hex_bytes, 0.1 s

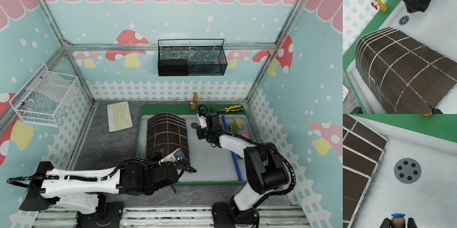R 178 780 535, -22 71 66, 95 -1 32, 18. L -12 647 295, 31 55 77, 61 51 -61, 64. Camera 878, 1 77 64, 100 -2 0

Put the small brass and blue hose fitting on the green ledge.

86F86484F7F8802804E367EF8337F48358428D54E6
